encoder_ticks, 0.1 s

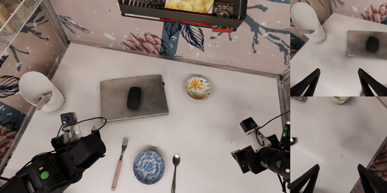R joints -4 79 66 -54 -7 -41, 316 -309 153, 38 11 -92, 57 -81 14, 86. L joints -39 62 45 -48 -43 -52, 251 245 160, 66 34 -67, 42 -91 -4, 86. Camera 148 0 758, 42 9 -90, 21 -98 0
2000,2951,2793,1432,1969,1579,86,1607,2751,2563,1500,1564,1452,86

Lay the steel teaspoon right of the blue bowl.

2000,2951,2793,1432,1969,1579,87,1642,2734,2556,1533,1594,1490,87
